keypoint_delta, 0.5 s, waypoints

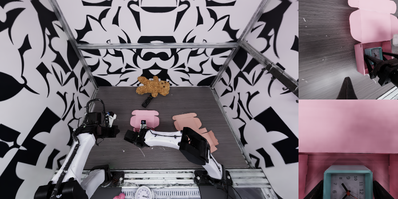R -33 782 290, 4 87 49, 100 -3 -4, 77. L -194 684 287, 43 82 37, 90 -40 -16, 0. Camera 802, 0 78 62, 100 0 0

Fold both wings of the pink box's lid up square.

R504453485493500499502501499 L500500500500500500500500500
